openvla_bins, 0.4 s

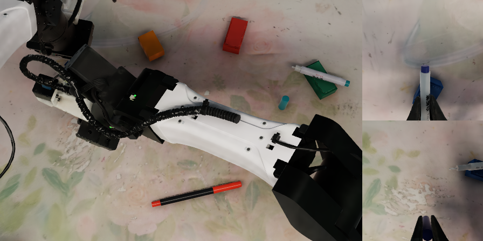R -155 -1 837, -48 12 87, 30 -91 28, 12. L -195 -130 903, 7 13 99, 97 20 -9, 10. Camera 855, -3 -33 -94

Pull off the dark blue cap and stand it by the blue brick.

128 128 128 128 129 127 0 126 127 128 128 128 128 0
